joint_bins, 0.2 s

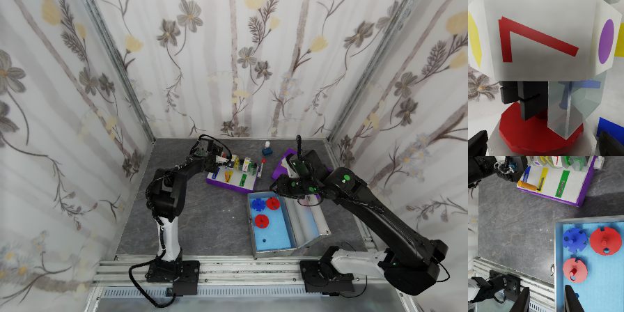R joints 41 70 83 -64 -7 47, 215 -86 295, 36 49 -80, 5 -86 -50, 31. L joints -15 116 80 -10 10 90, 508 144 104, 61 -34 -71, -68 22 -69, 96. Camera -127 73 901, 63 -1 -77, -1 -100 1

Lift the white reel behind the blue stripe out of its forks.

128 128 128 128 128 128 85 128 128 128 129 129 128 149
